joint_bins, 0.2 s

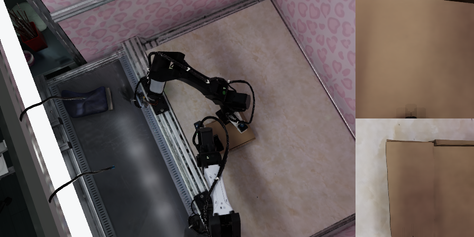R joints 72 79 51 -39 16 -22, 135 -24 93, 37 29 -88, 93 -4 37, 0. L joints -41 96 60 -27 16 38, 263 18 63, 14 -48 -87, -98 -16 -7, 0. Camera -79 -133 1386, 9 20 -98, 91 -42 0

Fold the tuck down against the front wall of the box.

123 130 126 132 123 124 0 128 128 127 129 128 128 0
